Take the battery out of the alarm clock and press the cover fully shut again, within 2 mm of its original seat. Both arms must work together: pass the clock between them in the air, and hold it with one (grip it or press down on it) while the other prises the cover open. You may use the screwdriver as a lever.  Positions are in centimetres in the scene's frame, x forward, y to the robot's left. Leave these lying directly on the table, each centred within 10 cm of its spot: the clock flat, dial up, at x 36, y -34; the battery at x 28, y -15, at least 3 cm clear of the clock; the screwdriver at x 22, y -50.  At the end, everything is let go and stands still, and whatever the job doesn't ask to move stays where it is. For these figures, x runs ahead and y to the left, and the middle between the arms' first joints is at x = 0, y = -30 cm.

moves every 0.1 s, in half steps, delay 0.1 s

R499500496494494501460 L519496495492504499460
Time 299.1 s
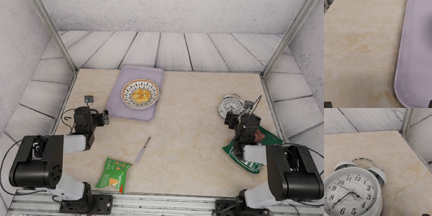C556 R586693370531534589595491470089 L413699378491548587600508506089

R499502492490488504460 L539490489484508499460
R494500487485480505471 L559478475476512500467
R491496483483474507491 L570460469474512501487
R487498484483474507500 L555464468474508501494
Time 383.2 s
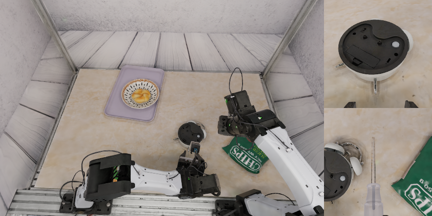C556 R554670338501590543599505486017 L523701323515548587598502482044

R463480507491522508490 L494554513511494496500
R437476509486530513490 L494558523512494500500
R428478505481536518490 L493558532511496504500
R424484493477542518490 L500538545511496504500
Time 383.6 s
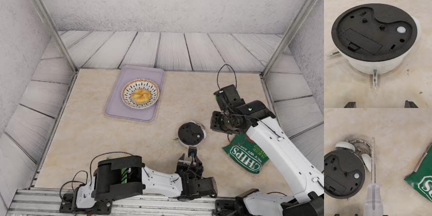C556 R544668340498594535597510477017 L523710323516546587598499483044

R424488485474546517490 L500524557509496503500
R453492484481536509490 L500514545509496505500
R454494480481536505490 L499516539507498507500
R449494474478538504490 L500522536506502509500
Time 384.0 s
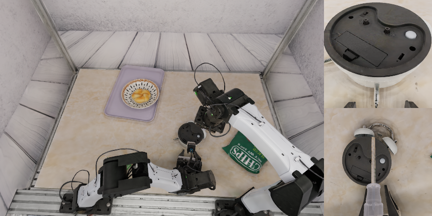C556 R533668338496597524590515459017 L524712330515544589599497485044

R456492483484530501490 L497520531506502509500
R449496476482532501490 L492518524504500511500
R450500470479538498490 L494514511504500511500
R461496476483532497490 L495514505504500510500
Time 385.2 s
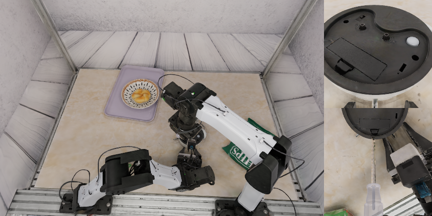C556 R510670329491600501572507431017 L525713333516543589599497484044

R496520499494500501490 L491512506504498510500
R503518504496500501490 L491512506504498510500
R508520509496500501490 L491512506504498510500
R512522510496500499490 L491512506504498510500
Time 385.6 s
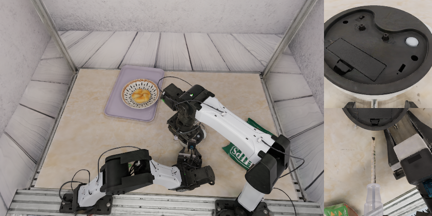C556 R509673328488599497571507430017 L525713333516543589599497484044

R512518510498498498490 L491512506504498510500
R510512508 L491510506504498510500
R509508506499494496490 L493504505503498508500
R509506505501494496490 L495496505
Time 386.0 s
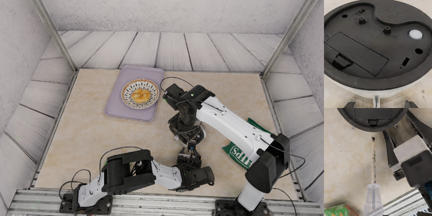C556 R509675328486599495570507429017 L524716333515544589599500483044

R511506504501494496490 L495494505
R511506504501496494490 L495494505
R513504504501496494490 L495494507
R511504504503496493490 L495494507
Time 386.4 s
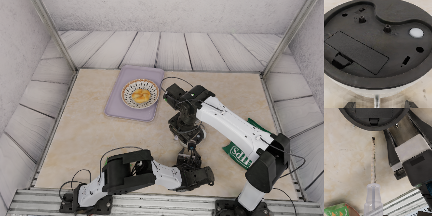C556 R509675328485599495570507429017 L524716333515544589599500483044

R511504504503496493490 L497494507
R513504504503496493490 L495494507
R513504504503496493490 L497494505
R513502504501496494490 L497494505
R513502504503496493490 L495494505
R513502504503496493490 L497494507
R513502504503496493490 L497494507
R513502504503496493490 L495494507
R513502504503496493490 L497494505
R513502504503496493490 L497494507
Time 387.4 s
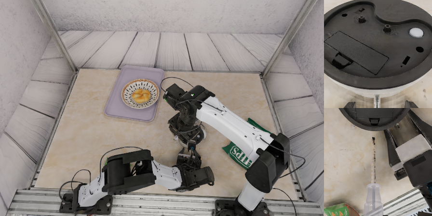C556 R509675328485599495571507430017 L524716333515544589599500483044

R511500504501498494490 L497494507
R511500502 L495494507
R508500501 L497494507
R506500501 L497494507
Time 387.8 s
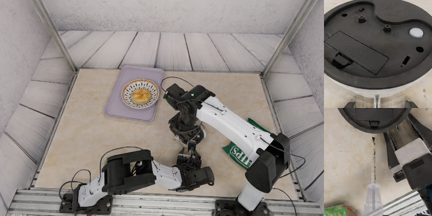C556 R509675329486599495571507430017 L524716333515544589599500483044

R506500501 L497494505
R506500501 L497494505
R506500501 L497494505
R506500501 L495494507
R507500503 L497494507502498502460
R504500501 L497494505502498502460
L497494505502498502477
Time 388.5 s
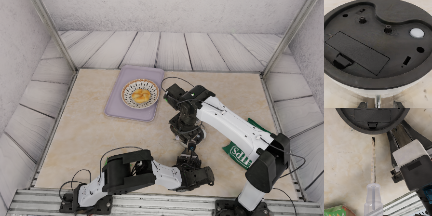C556 R510676329487599495571506430017 L524716333514544589599501483006

L499494504502498502494
L499494504502498502495
L499494504502498502495
L499494504
L499494504
L499494504
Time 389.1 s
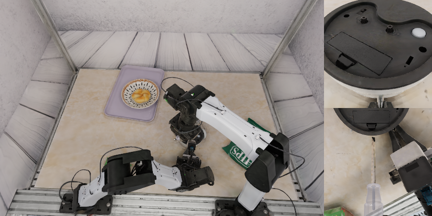C556 R510676329488599495571505430017 L524716333514544589599501483006

L499494504
L499494504
L499494504
L499494504
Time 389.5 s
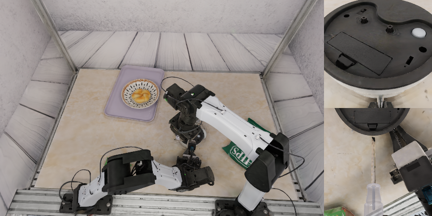C556 R510675329488599495571505430017 L524716334514544589599502484006

L499494504
L499496504
L499496504
L500496502
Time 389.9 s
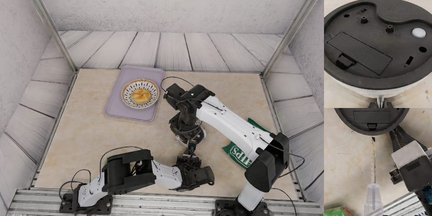C556 R510676329488599495571505430017 L524716334513544589599503484006

L500496502
L502496502
L502496502
L500496502
L502496502
L502496500
L502496500
L500496502
L502496502
L502496500
L502496500
L502496500
L502496500
L502496502
R501506504 L502496500
R499510506502498500490 L502496500
R499512506 L502496500
R500516510 L502496500
R500522510 L502496502
R501520508 L502496502
R503518506 L502496500
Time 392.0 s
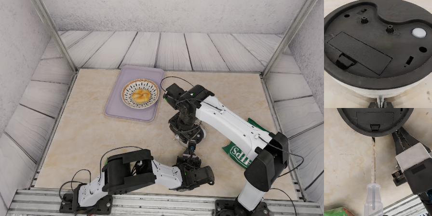C556 R510677330488599496572506431017 L524716334513544589599503484006

R505512503 L502496500
R504512501 L502496500
R504512501 L502496500
R504510501 L502496500
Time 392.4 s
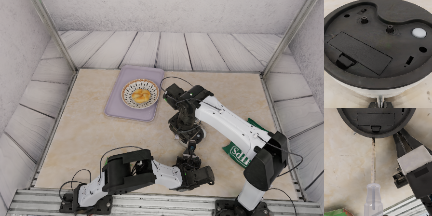C556 R510677330487599496572506431017 L524716334513544589599503484006

R504510501 L502496502
R504510501 L502496500
R504510501
R504510501
R504510501 L502496500
R504510501
R504508501 L502496502
R502504500
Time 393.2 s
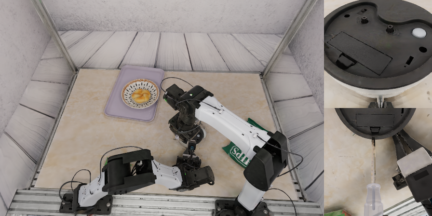C556 R510678330488599496572506431017 L524716334513544589599503484006

L502496502
hold
L502496500
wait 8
R500502500
R500506500
R500510500
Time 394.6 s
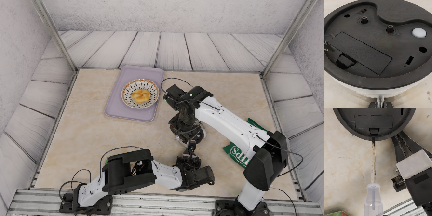C556 R510679330488599495572505431017 L523716334513543589599503484006

R498510502
R498508502
R496506503
R496508503
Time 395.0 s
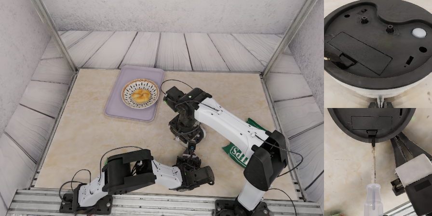C556 R511681330489599495572505431017 L523715334513543589599503484006

R496506503
R498506502
R498506502
R498508502
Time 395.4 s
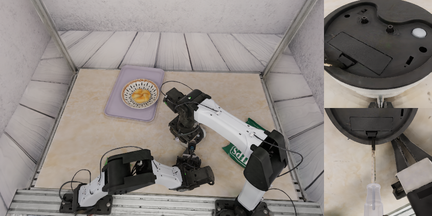C556 R511683330489599495572504431017 L523715334513543589599503484006

R498506502
R498508500
R500500500500500500490
hold
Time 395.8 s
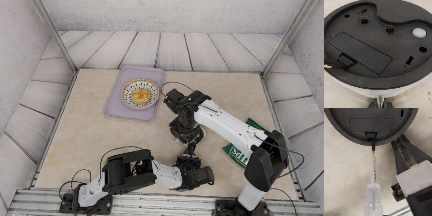C556 R511684330489599496572505431017 L523716334513543589599503484006

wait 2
R498502500502500498490
R498502498
R496506499505500493490
R495510497508502488490
R491512495511502484490
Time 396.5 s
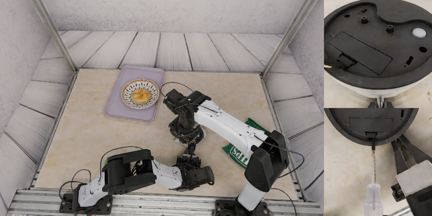C556 R510684330491600497573505432017 L524715334513543589599502484006

R491518495511504484490
R489524496513504483490
R489526496515506483490
R489526496515506481490
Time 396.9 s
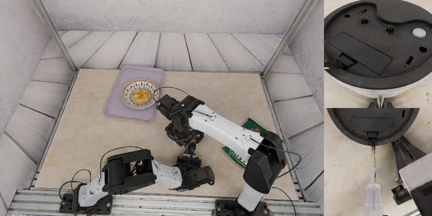C556 R509685329498600503574504433017 L524715334513543589599502484006

R489526498513508481490
R492526499513508480490
R492526501513508480490
R494524501513506480490
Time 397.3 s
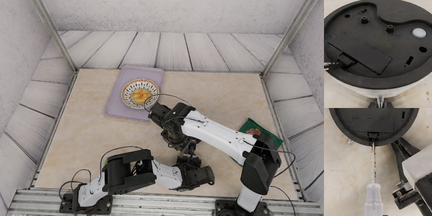C556 R507687327507599511574502433017 L524716334513543589599502484006

R494522503513506480490
R497522505511506480490
R499522508509508480490
R501518508507508484490
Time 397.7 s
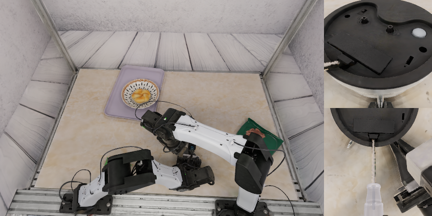C556 R506689327516597517575500433017 L524716334513544589599502484006

R503516508506506489490
R505512507505506491490
R505510507503504493490
R505510507503504493490
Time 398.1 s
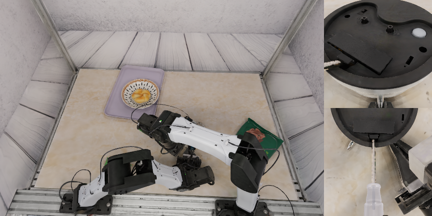C556 R505690326519596519574498433017 L524716334513544589599502484006

R505510507503504493490
R500500500500500500490
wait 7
R500498502
R501496506502502498490
R502494510501504496490
R502492512503504495490
R504490513503504493490
R508490513501506496490 L502504500
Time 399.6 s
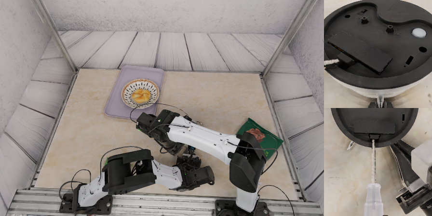C556 R504689327520596519574498433017 L523715334512542590599503485006

R510486512 L502504500
R514484512500504500490 L504504497
R516484507 L504504497
R516484507 L502506498
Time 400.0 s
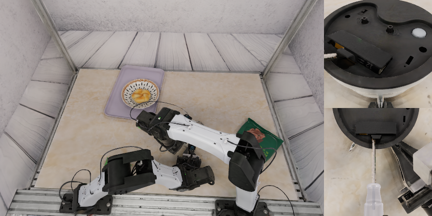C556 R504688328519597518573498432017 L523715334512542590599503485006

R514484508 L502506498
R514482508 L501506496
R513484506 L501506496
R513484506 L501506496
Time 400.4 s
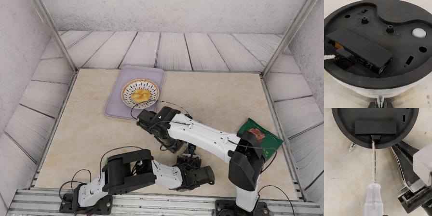C556 R505688328519597517573498431017 L524715334513542590599503485006

R509484505 L500506498
R509484503 L500506498
R507484505 L500506498
R507486505 L501506496
R507486505 L501506496
R507486505 L502506498
R507484505 L500506498
R507486505 L500506498
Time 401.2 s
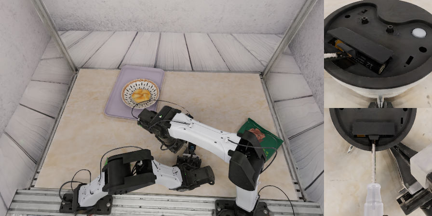C556 R505688328520597517572497431017 L524715334513542590599503485006

R507486503 L501506496
R505488503 L501506496
R504488501 L501506496
R504488501 L500506498
